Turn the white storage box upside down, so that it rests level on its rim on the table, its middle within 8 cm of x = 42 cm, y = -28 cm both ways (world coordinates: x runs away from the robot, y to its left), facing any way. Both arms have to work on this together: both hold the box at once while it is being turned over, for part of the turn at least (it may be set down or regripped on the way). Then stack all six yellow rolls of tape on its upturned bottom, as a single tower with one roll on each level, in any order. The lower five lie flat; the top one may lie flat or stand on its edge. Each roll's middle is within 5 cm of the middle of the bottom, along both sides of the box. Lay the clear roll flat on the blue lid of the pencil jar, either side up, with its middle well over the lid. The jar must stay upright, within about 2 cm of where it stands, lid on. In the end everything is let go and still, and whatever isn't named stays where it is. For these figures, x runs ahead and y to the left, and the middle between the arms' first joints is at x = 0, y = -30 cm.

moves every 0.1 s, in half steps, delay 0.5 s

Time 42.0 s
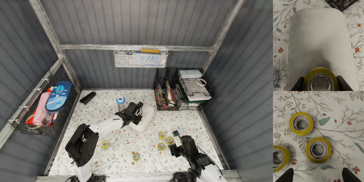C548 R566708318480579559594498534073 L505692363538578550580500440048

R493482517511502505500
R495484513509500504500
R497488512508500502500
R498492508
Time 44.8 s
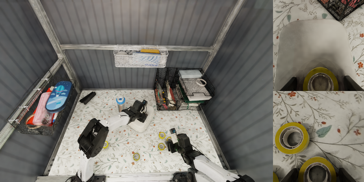C548 R563716326479576562595500531061 L514697371538577550580499440071

R501504496498498499460 L486486482
R501504496498500499460 L480464474
R501504498498500499460 L476444467
R501486498498500499460 L472438456
R501468498 L477434453505504497500
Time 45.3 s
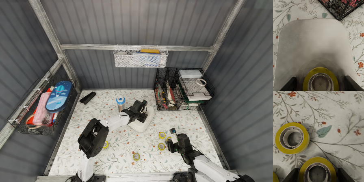C548 R563716326479576562595500531054 L514697371538578550580499440071

R489448503498498499490 L478448434505508497500
R477432517502496501490 L480462420505514497500
R476440519 L487468432505514497500
R467450524502496501490 L493466434507516496500
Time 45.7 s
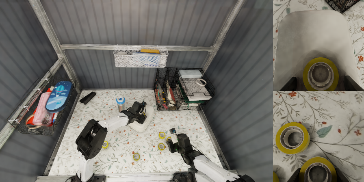C548 R563716326479576562595500532048 L511697367537579548580499440071

R457456528499494502490 L495464433508518494500
R449452536501494504490 L495468424508520494500
R444450547505494505490 L496470422508522492500
R439454550505494505490 L498474423508524492500
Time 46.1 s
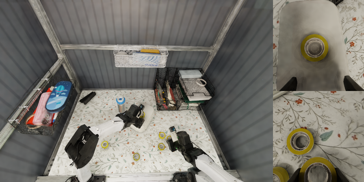C548 R561709327478577560594500535048 L506694356537580547579499438071

R439454552509494506490 L497480425508522492500
R434454555509494506490 L498484423508522492500
R433456557508494508490 L498488421508522492500
R433454557508494508490 L498488427508522492500
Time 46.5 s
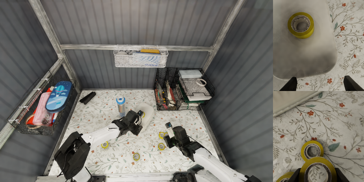C548 R554704330476579557591499541048 L504694345540581544574499433071

R433454559508494508490 L498492427506522491500
R431456558508494508490 L498496427506522491500
R434462555506494508490 L498498429506520493500
R433464557506494508490 L498500427506520493500
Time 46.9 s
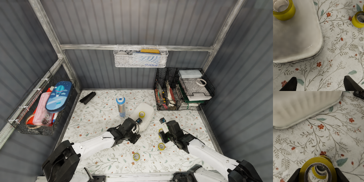C548 R545700336473580554588499547048 L501695331544580540568499426071

R436466556506494508490 L498502429506520491500
R436468554506492508490 L496504435506518491500
R452474539504494507490 L499496458506512491500
R458478533505496505490 L502492469506508491500
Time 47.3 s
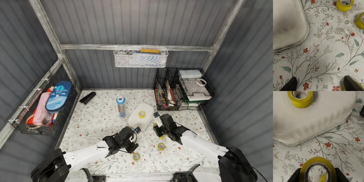C548 R536695345470579553586499551048 L499699318548580535560499420071

R461480529505496505490 L505490474506506491500
R461480529505496505490 L502494469506506491500
R466480528504496507490 L500494475504506493500
R471480525504496507490 L501490482504504493500
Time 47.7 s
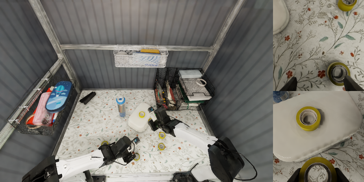C548 R527693353468579553585499553048 L497703306551580530552499414071

R472480521504496507490 L503488488504502493500
R472480521505496505490 L504490486504502493500
R472482520505496505490 L503490488504502493500
R472482520505496505490 L501492488506502493500
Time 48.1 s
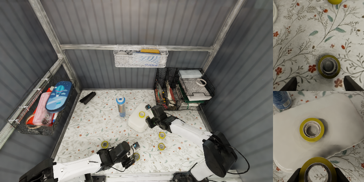C548 R523692357467579552584499554048 L497704300554580528547499412071

R475484516504496507490 L503488490506502493500
R478484513504498507490 L503486495504500493500
R480484511504498507490 L506484502504500493500
R481484509504498507490 L505484503504500493500
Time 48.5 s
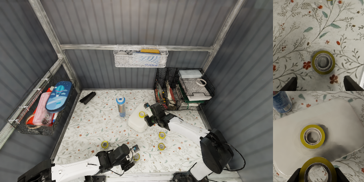C548 R521691359467579552584499555048 L497706297554580526545499411071

R481484509506498508490 L505484503504500493500
R483484510504498507490 L503486503503500495500
R483484510504498507490 L503486503503500495500
R483484510504498507490 L503488503
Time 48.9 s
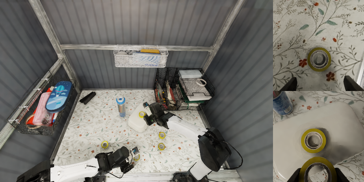C548 R520691360467579552583498555048 L496706295555580526544499410071

R488488507505498505490 L501492502
R491492504
R495496503
R499498504
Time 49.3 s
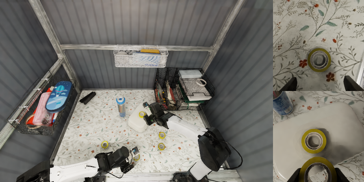C548 R520691361467579552583499556048 L497705295556579526544499410071

hold
hold
hold
hold
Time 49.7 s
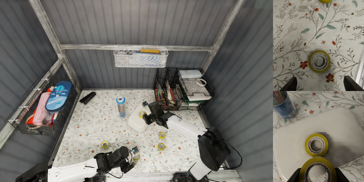C548 R518689361464577552582500557048 L497704295557578527544499410071

R489504520 L527502513504500493500
R475506539 L554504529508500486500
R473506538 L556504529508500484500
R479510532502502501490 L545512524507500489500
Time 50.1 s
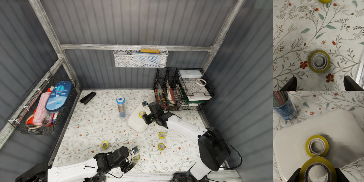C548 R517689362464577553582500557048 L497704295557578527544499410071

R483512526 L537514518504500491500
R486514523 L524526512501500498500
R489516518 L514530508499500502500
R496516507 L509524504
R499514502 L506522502499500502500
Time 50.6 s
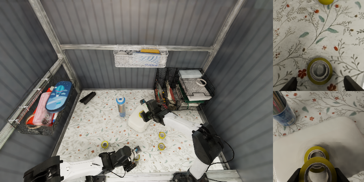C548 R514690367464577553582500557048 L501707297559576528544499410071

R502512499 L500518500499500504493
R506516493497500497490 L496514499498500506493
R506518491495500497526 L496510499499500504489
R507520489495500497526 L498510499499500504493
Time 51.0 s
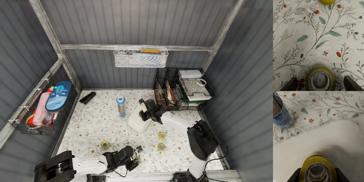C548 R512693370464577553582500557048 L504712298559576528544499410071

R507518489495500497523 L498510499
R507518489495500497500 L498510499
R507518489495500497500 L499510498
R506516491 L499508498
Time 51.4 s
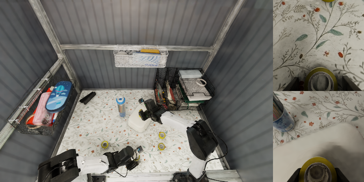C548 R511693371463575555582500557049 L504713299558576528545499410064

R506512493
R503508495 L502500501500500500460
R503504497 L502500501500500500460
R503502497 L502500501500500500460
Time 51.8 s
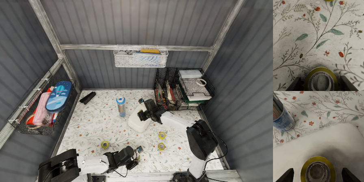C548 R511693371463575554582500557072 L504714299557577528545499411059

L502500501500500500460
L502500501500500500460
R506488493
R510476486
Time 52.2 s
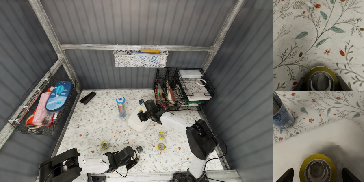C548 R512695370464576553582500557072 L503714299557578528545500411045

R518458478 L500480500
R522436471 L500460500
R524428471507502504500 L500436515498498499490
R524438471507502504500 L503416530501494498490
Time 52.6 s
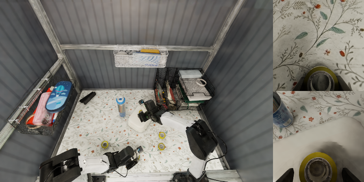C548 R512695370464577553582500557072 L504714299557577528545500411045

R521460476505502503500 L499432529
R528480470 L489446541497492503490
R534486464504504501500 L485456550497488505490
R539482463505506503500 L489452559497488503490
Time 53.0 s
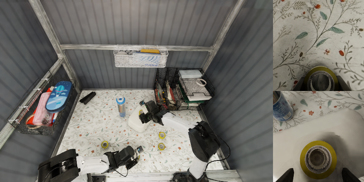C548 R515694366465579551582500557072 L504712299556578528545500411045

R540476465509506506500 L497450565498488501490
R545478464511508507500 L496458569498488501490
R545484464511508507500 L497468567495488503490
R546486465511510507500 L496470569496486501490
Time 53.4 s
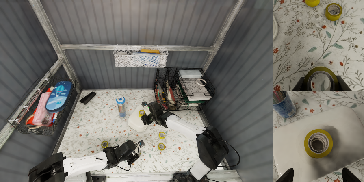C548 R518691360465579550582500557072 L505701305556577532549500413045

R547486469513510507500 L500468572496486501490
R547486471513510507500 L500470572496486499490
R548490473513512507500 L499472576498486499490
R548494473513512507500 L498474578498486499490
